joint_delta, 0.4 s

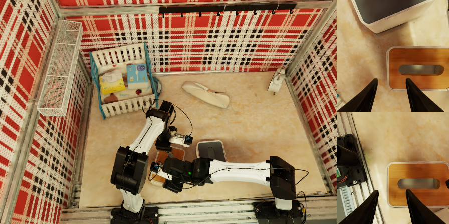R joints 76 111 86 -35 2 2, 127 164 102, 15 48 -86, 95 -30 0, 56. L joints -22 99 77 -66 15 86, 277 141 101, -8 -27 -96, -95 31 0, 56. Camera -144 172 1107, 51 -2 -86, -5 -100 0

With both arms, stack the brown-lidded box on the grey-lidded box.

R496535489533494493501 L490509450556492484501
